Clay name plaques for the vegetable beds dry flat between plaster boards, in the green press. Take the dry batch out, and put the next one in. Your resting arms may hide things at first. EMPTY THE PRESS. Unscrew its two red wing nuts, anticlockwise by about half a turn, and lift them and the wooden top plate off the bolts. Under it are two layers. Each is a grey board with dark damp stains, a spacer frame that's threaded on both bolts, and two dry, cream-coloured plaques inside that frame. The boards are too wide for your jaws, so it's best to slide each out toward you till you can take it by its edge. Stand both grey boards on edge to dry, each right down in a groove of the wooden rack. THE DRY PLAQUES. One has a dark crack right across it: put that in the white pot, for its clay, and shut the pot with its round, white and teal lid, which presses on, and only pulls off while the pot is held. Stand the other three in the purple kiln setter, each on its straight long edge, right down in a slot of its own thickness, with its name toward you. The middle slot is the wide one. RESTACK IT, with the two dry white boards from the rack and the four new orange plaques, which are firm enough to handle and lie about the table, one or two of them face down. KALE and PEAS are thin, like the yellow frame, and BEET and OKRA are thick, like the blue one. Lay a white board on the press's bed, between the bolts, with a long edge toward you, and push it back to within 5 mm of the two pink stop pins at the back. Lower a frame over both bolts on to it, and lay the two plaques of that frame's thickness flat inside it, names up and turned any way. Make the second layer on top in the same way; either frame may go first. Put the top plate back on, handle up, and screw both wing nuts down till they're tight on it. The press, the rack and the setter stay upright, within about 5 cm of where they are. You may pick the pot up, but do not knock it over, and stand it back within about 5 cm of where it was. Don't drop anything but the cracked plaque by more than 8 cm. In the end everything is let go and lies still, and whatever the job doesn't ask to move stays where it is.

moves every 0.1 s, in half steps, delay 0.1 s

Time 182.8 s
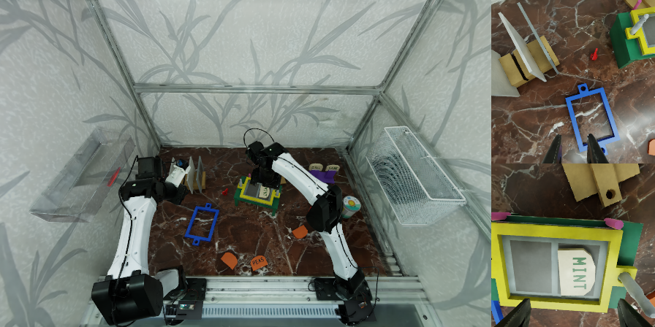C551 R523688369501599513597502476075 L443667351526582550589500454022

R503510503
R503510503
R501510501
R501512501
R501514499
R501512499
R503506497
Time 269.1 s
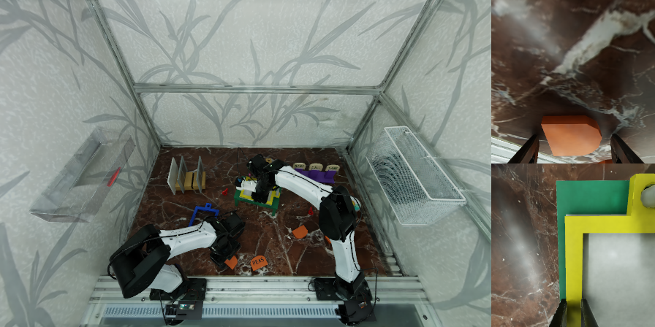C551 R514700360478597507529500596012 L486722302520597485563499577063

R501506499
R501506499
R505504491497500497530 L500500500500498500460
R509500487494500495530 L500500500500498500460
R512484484493500493524 L491498495497500503460
R516468482491500492500 L485496489493500507460
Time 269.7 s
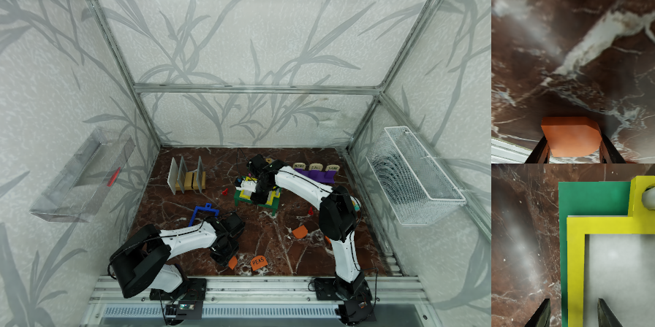C551 R514700359478597507529500596041 L486722302520597485563499577043

R512444481490502496500 L485482489495500506460
R503426484490504502500 L487468491496502504460
R499424477479512511500 L499454501503508497490
R497428468466518520500 L515442516512514487490
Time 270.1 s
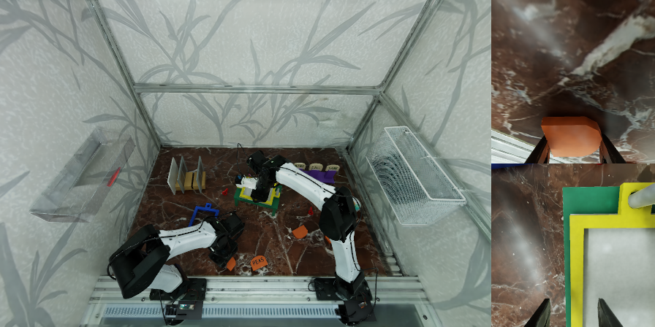C551 R514693359478597506530501595041 L484721300517597483564502577043

R508426459448532534500 L536426535532530470490
R522424458435544546500 L548416546549544461490
R543416452424554555500 L565398556568558448490
R551398443420558562500 L583386566583568440490
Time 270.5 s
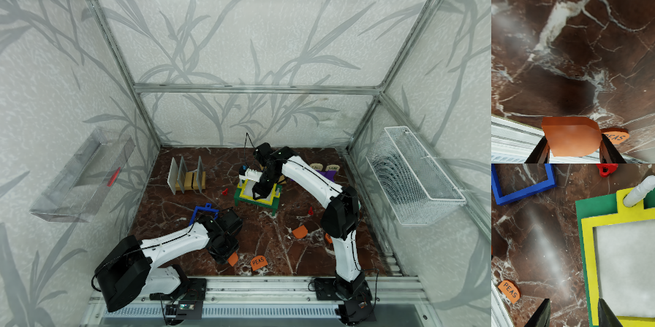C551 R515685356463593491543525587041 L488712304529596493572483567043

R554382430420558568500 L591380576596572438490
R550374429422556572500 L594378578604574440490
R547380435425552572500 L589376577613570446490
R548388444429550570500 L589370577619566448490
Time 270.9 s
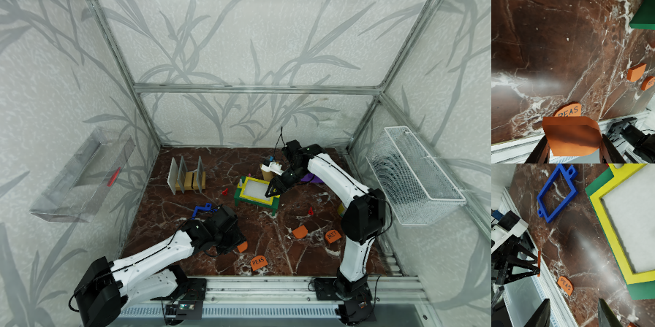C551 R527673349434572478553566554041 L499698313556581517577442526043

R540402452440542561500 L589354574629560449490
R533410460452536554500 L588340573636556447490
R521420471467524543500 L583332566642550450490
R516434476478518534500 L577322561647544449490
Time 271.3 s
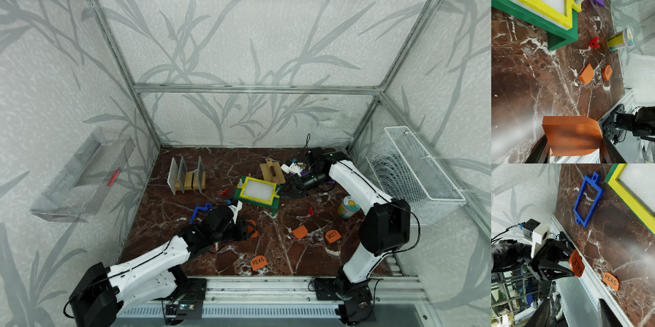C551 R535664343414546479543588520041 L509686323577555533564429470043

R508448485486510525500 L571326553646538454490
R504460487491506516500 L563332546646532457490
R501464493496504513500 L556352539635528463490
R501468493498502511500 L550372534627524469490
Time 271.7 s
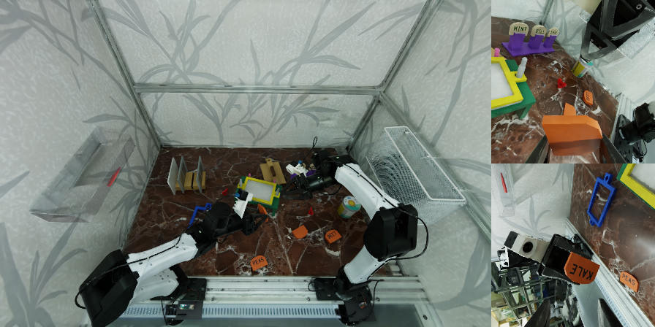C551 R536661342410538481537592511041 L520673332590522538544452424043

R501470493499502510500 L541396529608520473490
R501470493499502510500 L535408526592518478490
R503474494499502507500 L528412520573514479490
R503482494497502506500 L522414514558512480490
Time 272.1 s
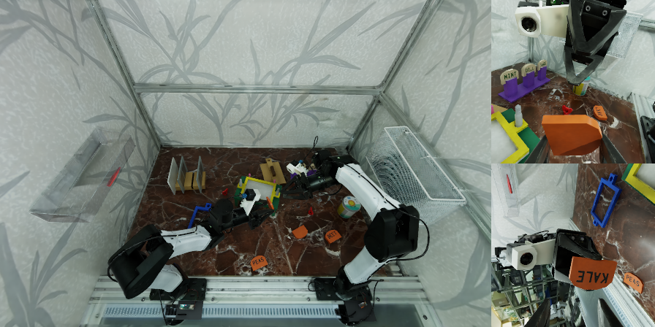C551 R536658341408536482534593511041 L526671338594505534534483408043

R501490499 L514420505544508481490
L507432501533506484490
L504436498526504486490
L503440500523502486490
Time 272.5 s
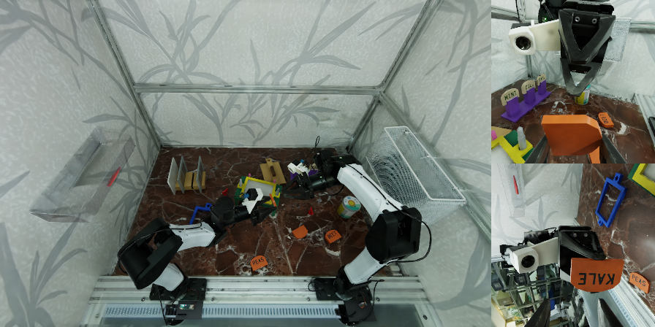C551 R536657340407533482532594509041 L528668339595499531531494405043

L501442501520502486490
L501442501520502486490
L501448501518502486490
L500464500512502489490
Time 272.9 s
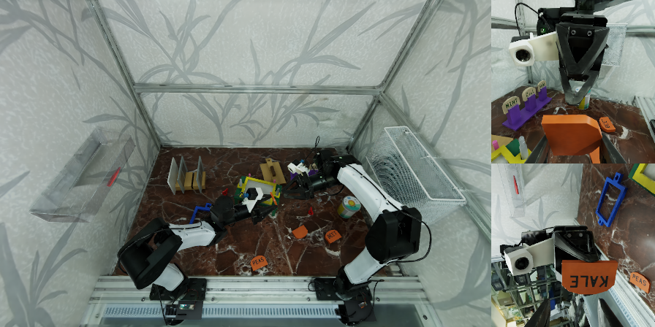C551 R536657340407533482532594509041 L529664339595495530530498405043

L499480499507500495490
L499494499
hold
hold
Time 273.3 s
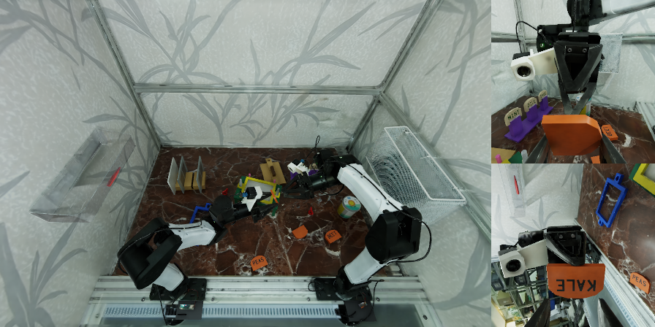C551 R536656341407533482532594510041 L529660339595490529529502404043

hold
hold
R500504500
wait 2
L501504499
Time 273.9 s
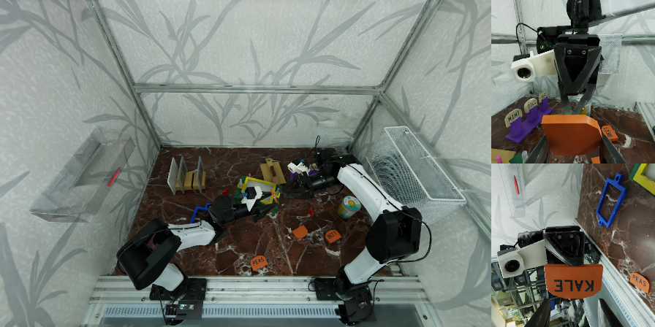C551 R536656341407533482532594510041 L528660339595490529529502404043

L501504499
hold
hold
hold
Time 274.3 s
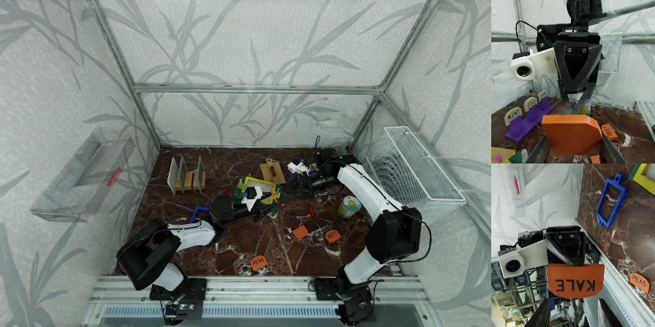C551 R536656341407533482532594510041 L528660339595491529529501404043

hold
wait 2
R501504499500500500540
R501504499500500500540
R501504499500500500524
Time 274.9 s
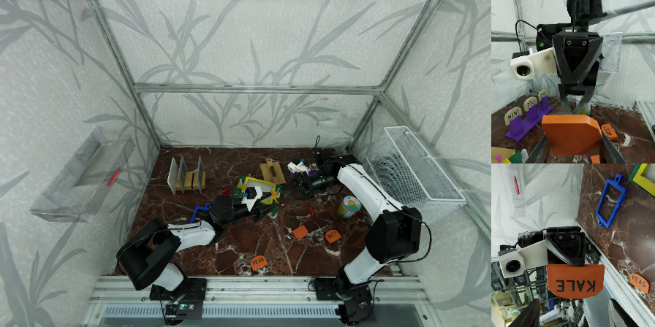C551 R536656341407533482532594510070 L528660339595491529529501404043

hold
hold
hold
hold
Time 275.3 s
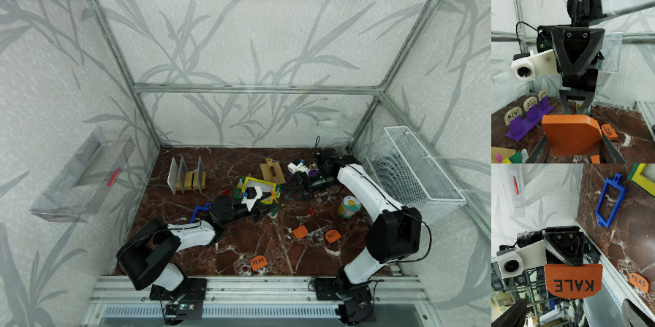C551 R536657341407533482532594509083 L528660339595491529529501404043

hold
R487502496
R476506494
R468506490
R473496492
R473492494
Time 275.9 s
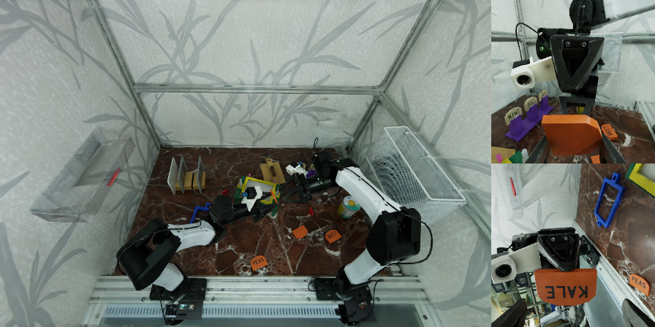C551 R534659340407533482532594508083 L528660339595491529530501404043

R477494498
R476498494
R476498494
R476498494
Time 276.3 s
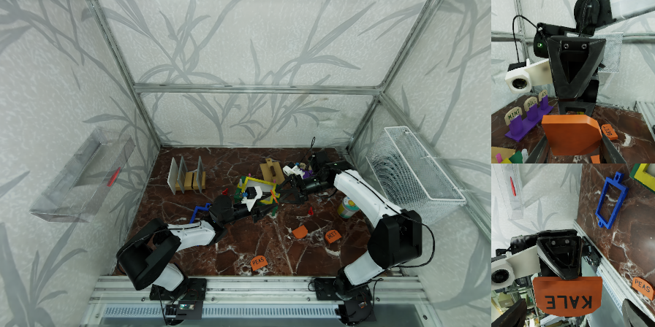C551 R531660340407533482532594508083 L528660339595491529530501404043

R477496496
R483494495
R489492498
R493490496
